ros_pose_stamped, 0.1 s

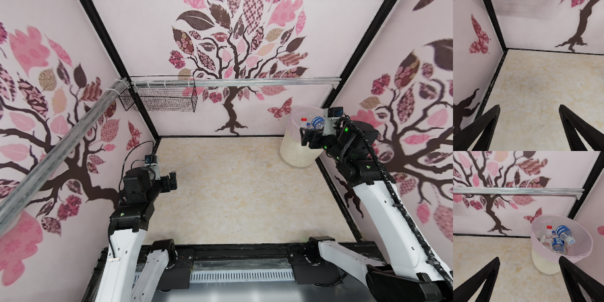R 376 -295 405, 96 3 -26, 4 -100 2, 88. L 269 325 260, 84 7 -54, 8 -100 0, 89. Camera -55 59 799, 64 -1 -77, -2 -100 0
right_pose: {position: {x: 0.3758, y: -0.2946, z: 0.4050}, orientation: {x: -0.795, y: -0.021, z: -0.607, w: 0.003}}
right_gripper: {position: 0.0877}
left_pose: {position: {x: 0.2692, y: 0.3246, z: 0.2599}, orientation: {x: -0.877, y: -0.034, z: -0.478, w: 0.021}}
left_gripper: {position: 0.0889}

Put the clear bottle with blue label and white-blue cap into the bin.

right_pose: {position: {x: 0.3766, y: -0.2929, z: 0.3921}, orientation: {x: -0.808, y: -0.012, z: -0.589, w: 0.008}}
right_gripper: {position: 0.0894}
left_pose: {position: {x: 0.2692, y: 0.3246, z: 0.2598}, orientation: {x: -0.878, y: -0.034, z: -0.478, w: 0.022}}
left_gripper: {position: 0.0894}
